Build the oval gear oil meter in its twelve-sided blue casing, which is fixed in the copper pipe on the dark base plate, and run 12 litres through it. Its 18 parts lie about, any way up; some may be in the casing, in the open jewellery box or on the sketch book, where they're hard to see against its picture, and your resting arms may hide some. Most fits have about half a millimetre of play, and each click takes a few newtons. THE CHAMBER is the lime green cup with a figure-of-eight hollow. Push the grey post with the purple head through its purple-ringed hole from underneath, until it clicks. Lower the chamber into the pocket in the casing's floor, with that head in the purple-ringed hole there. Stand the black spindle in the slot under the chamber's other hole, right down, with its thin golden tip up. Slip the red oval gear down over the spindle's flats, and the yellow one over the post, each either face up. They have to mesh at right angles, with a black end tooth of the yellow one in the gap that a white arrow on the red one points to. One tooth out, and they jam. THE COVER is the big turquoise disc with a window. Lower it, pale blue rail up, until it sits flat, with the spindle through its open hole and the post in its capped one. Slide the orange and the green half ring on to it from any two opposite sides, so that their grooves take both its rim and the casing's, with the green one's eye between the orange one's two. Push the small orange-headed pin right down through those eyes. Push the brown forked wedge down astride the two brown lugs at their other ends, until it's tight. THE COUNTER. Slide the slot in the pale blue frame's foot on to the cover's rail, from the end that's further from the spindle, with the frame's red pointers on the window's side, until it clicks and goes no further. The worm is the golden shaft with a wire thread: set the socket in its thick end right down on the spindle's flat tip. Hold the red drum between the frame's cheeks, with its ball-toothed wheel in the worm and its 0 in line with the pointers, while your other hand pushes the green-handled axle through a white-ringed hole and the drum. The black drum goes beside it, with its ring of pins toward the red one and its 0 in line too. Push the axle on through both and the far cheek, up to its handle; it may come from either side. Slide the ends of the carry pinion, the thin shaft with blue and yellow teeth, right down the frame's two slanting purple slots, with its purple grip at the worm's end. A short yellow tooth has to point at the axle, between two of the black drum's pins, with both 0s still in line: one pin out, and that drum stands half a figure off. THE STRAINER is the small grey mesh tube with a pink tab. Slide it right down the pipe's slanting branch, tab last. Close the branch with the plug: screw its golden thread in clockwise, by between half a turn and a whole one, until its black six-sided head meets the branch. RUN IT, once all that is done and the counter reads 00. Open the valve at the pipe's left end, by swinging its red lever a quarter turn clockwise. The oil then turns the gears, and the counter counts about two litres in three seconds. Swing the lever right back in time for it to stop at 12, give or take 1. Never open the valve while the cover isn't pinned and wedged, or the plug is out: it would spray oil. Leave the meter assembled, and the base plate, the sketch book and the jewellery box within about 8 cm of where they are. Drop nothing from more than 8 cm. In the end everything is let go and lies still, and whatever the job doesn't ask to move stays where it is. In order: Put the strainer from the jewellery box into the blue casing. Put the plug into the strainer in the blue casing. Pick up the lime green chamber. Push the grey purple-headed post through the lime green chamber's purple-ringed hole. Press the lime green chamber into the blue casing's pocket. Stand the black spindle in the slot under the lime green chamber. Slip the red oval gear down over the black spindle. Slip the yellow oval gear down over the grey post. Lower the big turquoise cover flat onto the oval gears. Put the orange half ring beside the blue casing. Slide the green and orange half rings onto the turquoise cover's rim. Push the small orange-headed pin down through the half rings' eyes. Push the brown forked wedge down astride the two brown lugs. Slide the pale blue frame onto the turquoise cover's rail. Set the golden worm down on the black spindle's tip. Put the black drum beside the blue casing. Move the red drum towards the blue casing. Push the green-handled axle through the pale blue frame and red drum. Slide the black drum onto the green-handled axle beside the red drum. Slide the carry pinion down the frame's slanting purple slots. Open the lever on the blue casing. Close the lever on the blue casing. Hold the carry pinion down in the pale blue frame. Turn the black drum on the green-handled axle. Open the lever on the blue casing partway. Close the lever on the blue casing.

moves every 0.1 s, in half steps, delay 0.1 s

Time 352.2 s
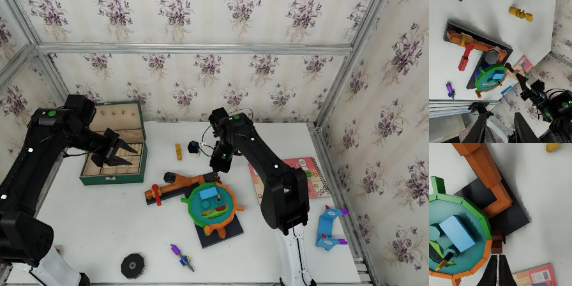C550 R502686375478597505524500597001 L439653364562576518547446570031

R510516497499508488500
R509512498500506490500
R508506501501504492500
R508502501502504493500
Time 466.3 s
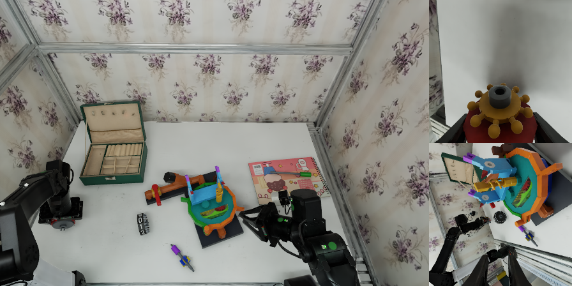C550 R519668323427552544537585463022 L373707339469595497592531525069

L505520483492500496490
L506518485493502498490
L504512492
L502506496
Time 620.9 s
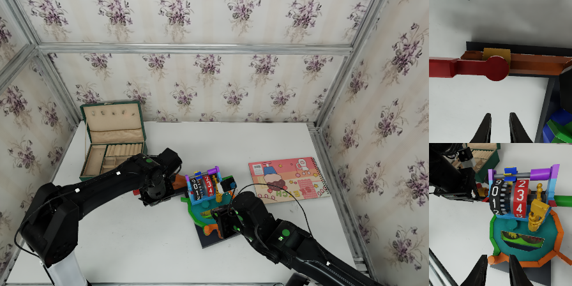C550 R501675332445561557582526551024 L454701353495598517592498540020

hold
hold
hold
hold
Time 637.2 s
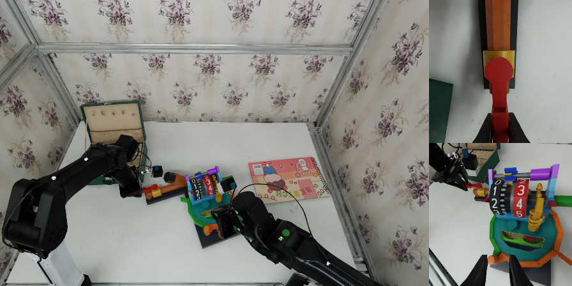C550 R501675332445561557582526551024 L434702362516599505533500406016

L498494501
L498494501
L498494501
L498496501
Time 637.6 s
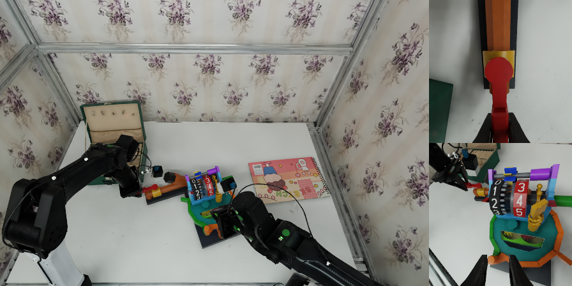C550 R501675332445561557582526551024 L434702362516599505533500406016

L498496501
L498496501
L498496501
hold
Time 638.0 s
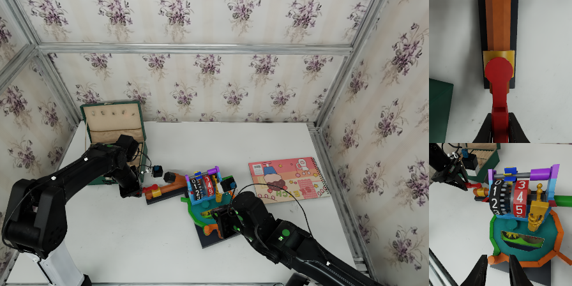C550 R501675332445561557582526551024 L434702362516599506533500406016

hold
hold
hold
hold
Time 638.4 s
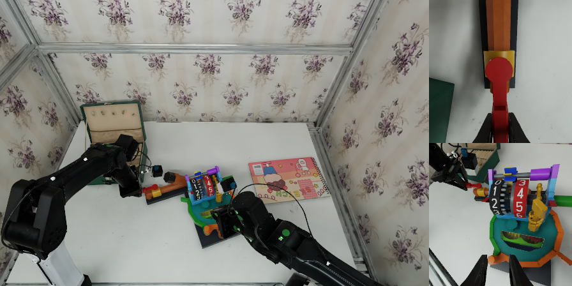C550 R501675332445561557582526551024 L434702362516599506533500406016

hold
hold
hold
hold
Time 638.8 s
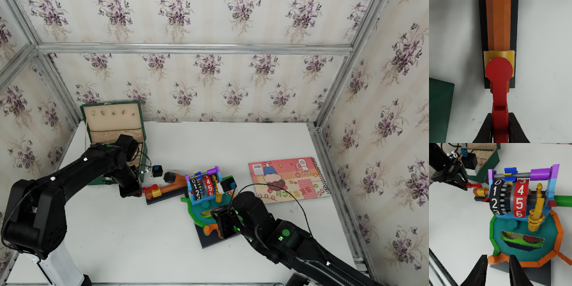C550 R501675332445561557582526551024 L434702362516599506533500406016

hold
hold
hold
hold
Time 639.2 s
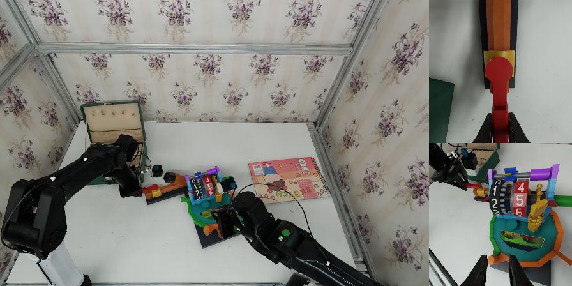C550 R501675332445561557582526551024 L434702362516599506533500406016

hold
hold
hold
hold
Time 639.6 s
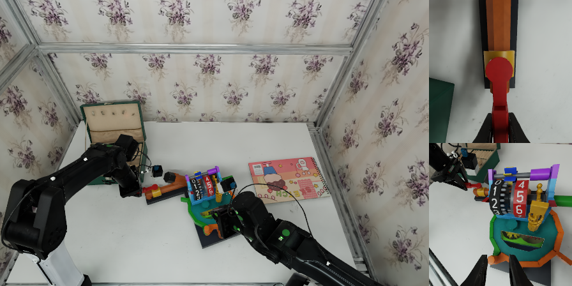C550 R501675332445561557582526551024 L434702362516599506533500406016

hold
hold
hold
hold
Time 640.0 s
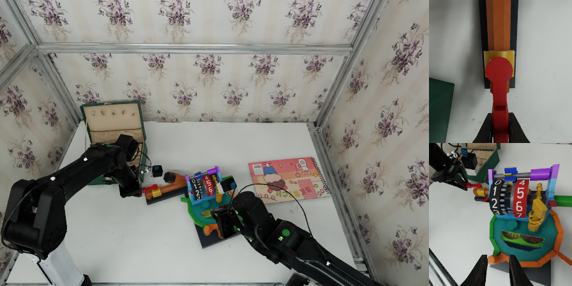C550 R501675332445561557582526551024 L434702362516599506533500406016

hold
hold
hold
hold
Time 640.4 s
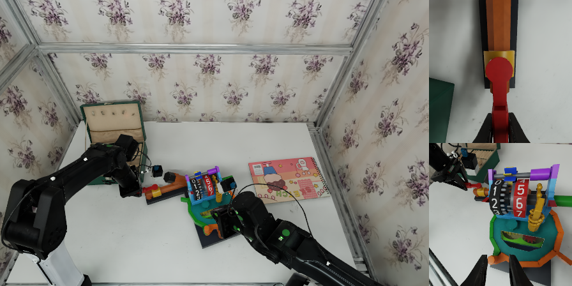C550 R501675332445561557582526551024 L434702362516599506533500406016

hold
hold
hold
hold
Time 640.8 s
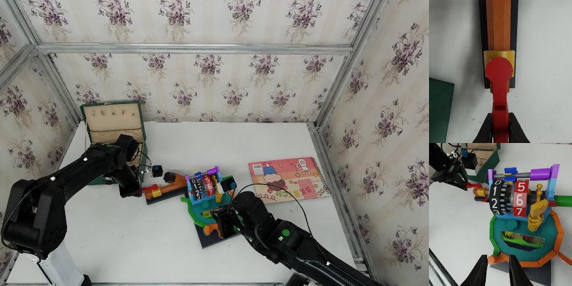C550 R501675332445561557582526551024 L434702362516599506533500406016

hold
hold
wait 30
L503500495499486498500
L506500488499472498500
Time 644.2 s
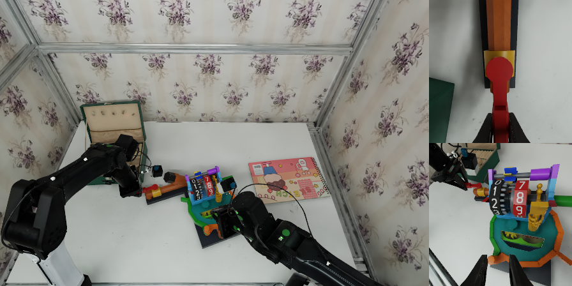C550 R501675332445561557582526551024 L434702362516599506534500406016

L509500483499458498500
L510500477500452500500
L513504472499450498500
L516504472498448497500
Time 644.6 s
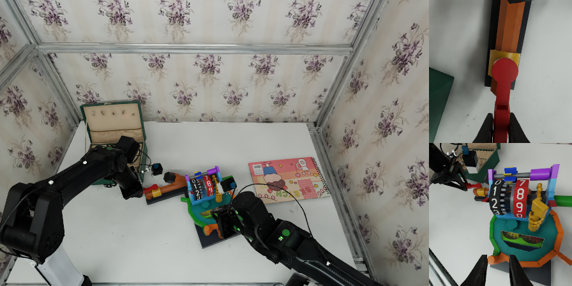C550 R501675332445561557582526551024 L434701361514599510549502413016

L517502474496446495500
L520502474496444495500
L521504476496444495500
L523502477498444494500
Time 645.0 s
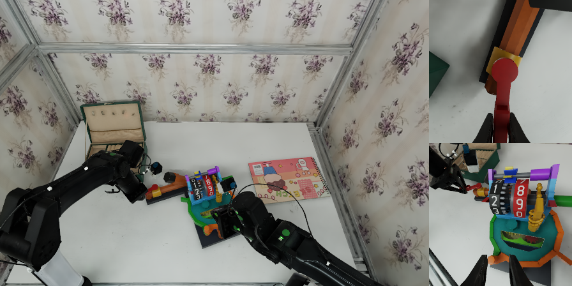C550 R501675332445561557582526551024 L436701358510599513569502427016

L522504480498448494500
L524504481499450493500
L522502486499460493500
L520504487501460494500
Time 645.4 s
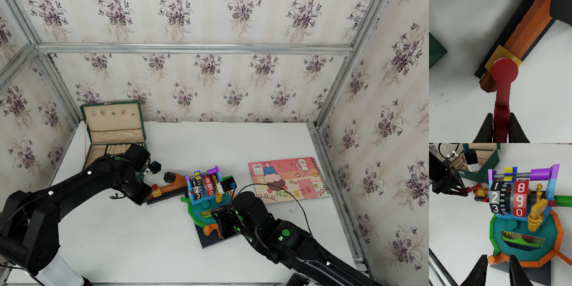C550 R501675332445561557582526551024 L439701355507599515584502445016

L520504487499460496500
L520504487499464496500
L515504490499474496500
L511504491499484496500
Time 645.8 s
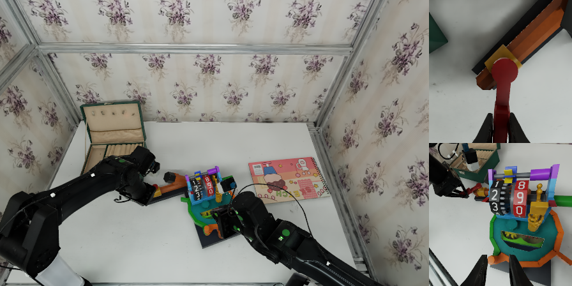C550 R501675332445561557582526551024 L441701354504599516592502460016

L508504494499492496500
L506504495499496496500
L506502495
L506502495
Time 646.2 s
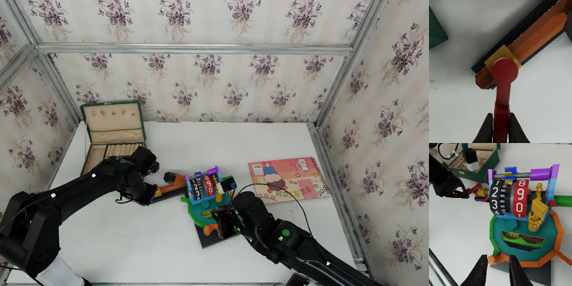C550 R501675332445561557582526551024 L441701354504599516593502464016

L506504495
L506504495
L505504496
L503502495
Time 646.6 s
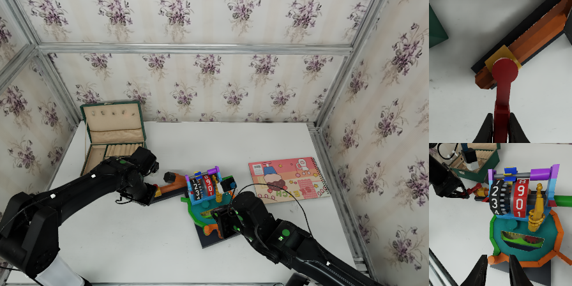C550 R501675332445561557582526551024 L441701354505598517594501465016

L503504495
L503504495
L502504496
L503502498
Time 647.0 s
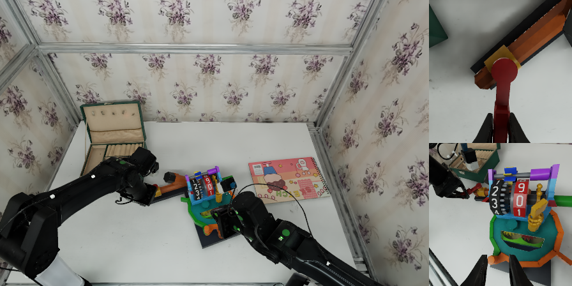C550 R501675332445561557582526551024 L442701354505598517594501466016

L503502498
hold
hold
hold
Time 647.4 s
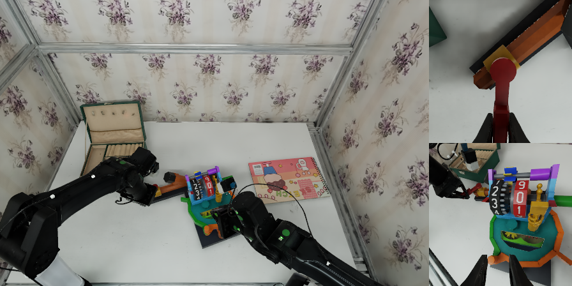C550 R501675332445561557582526551024 L442701354506598517594500465016

hold
hold
hold
hold
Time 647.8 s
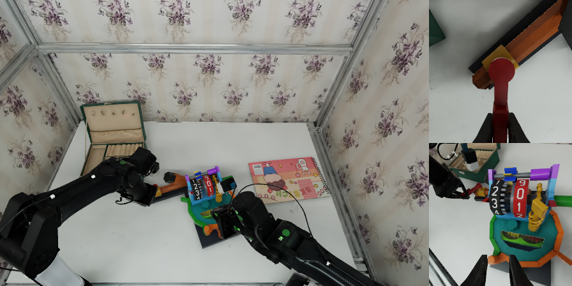C550 R501675332445561557582526551024 L442701353506598517594500465016

hold
hold
hold
hold
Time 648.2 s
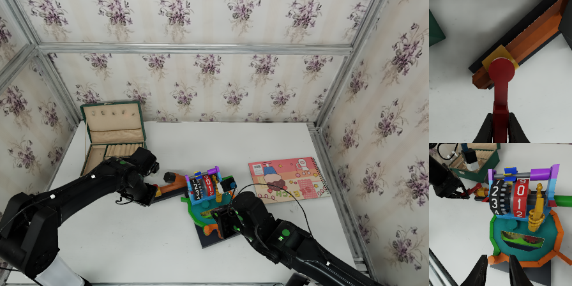C550 R501675332445561557582526551024 L442701353506598517594500465016

hold
L506500498500484500500
L513500497500470500500
L518500496500458500500
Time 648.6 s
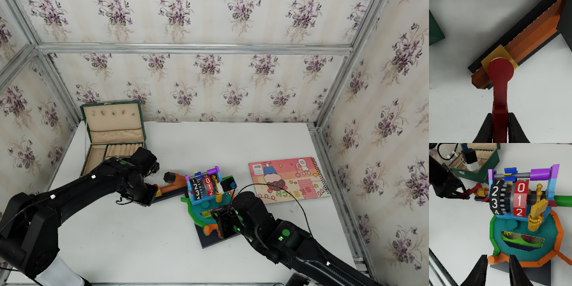C550 R501675332445561557582526551024 L443701353506598517594500467016

L517500499500450500500
L518500501500446500500
L517500502501442502500
L518500504500442503500
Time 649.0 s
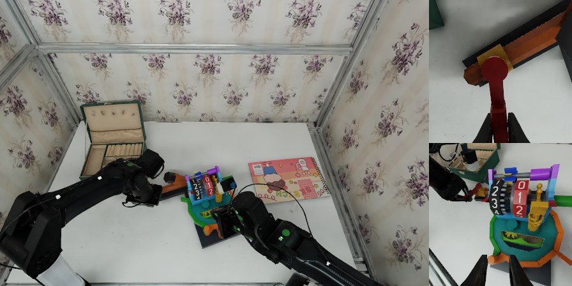C550 R501675332445561557582526551024 L446702352503598517599499487016

L517500505500442503500
L509500505501456502500
L508498507501458502500
L509498508503458500500
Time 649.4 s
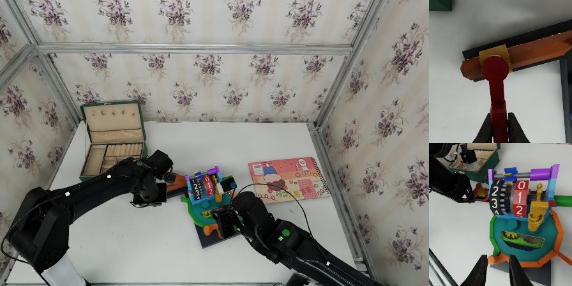C550 R501675332445561557582526551024 L450702352499599517600500510016

L510496510503462500500
L511496511503460500500
L513496513503458500500
L511496514504462502500
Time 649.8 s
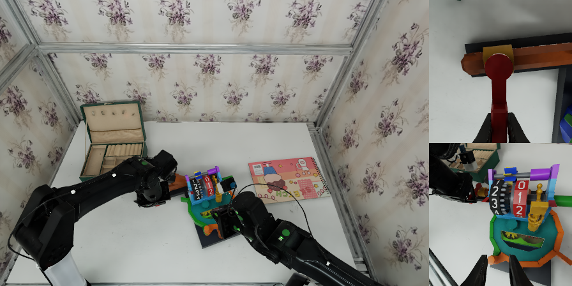C550 R501675332445561557582526551024 L452702352496599516596500526016

L505496513504472502500
L501494512504482502500
L500494513506488501500
L500494513507492502500
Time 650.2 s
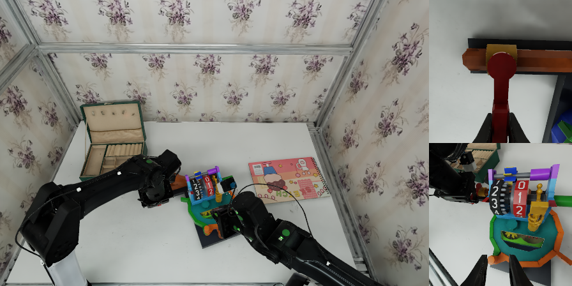C550 R501675332445561557582526551024 L453702352494599514593501537016

L500494513507494502500
L500494513507494502500
L501494514506494501500
L501494514506496501500
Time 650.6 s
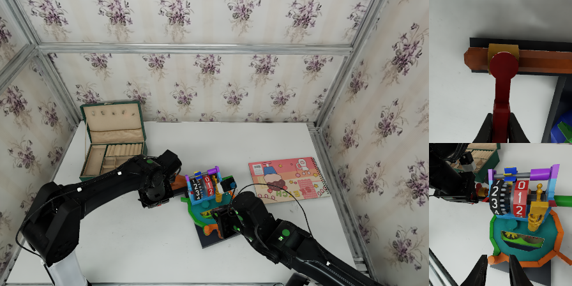C550 R501675332445561557582526551024 L453702352493599514592501539016

L501494512
L502494509
L502494509
L502494509
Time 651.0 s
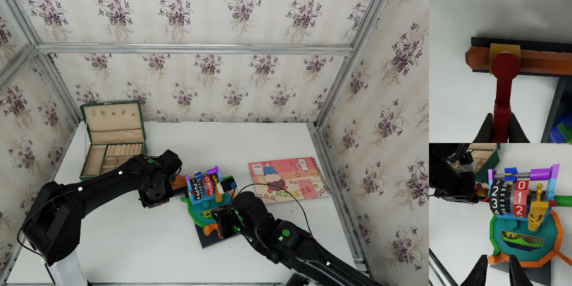C550 R501675332445561557582526551024 L452702352492599514592502540016

L502494509
L502494509
L502494509
L502494509
L495496507504512499500
L491496505504524499500
L485498504504534499500
L480498500504540499500
L475498497503546498500
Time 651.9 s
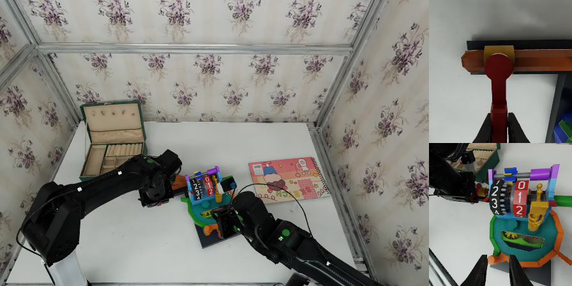C550 R501675332445561557582526551024 L452702353493599515595502531016

L469498493502550499500
L464500490498556501500
L461500492500558503500
L461500495500560503500
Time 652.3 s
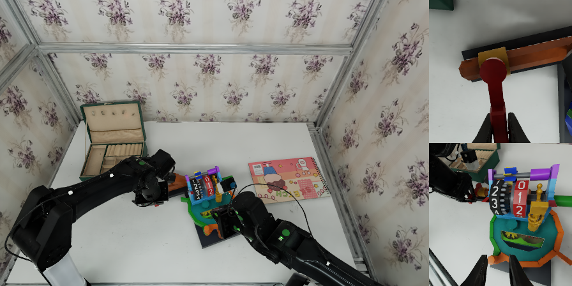C550 R501675332445561557582526551024 L450702353499599517600500510016

L461500495501560502500
L462500500502560503500
L461500502502560503500
L462500504502560503500
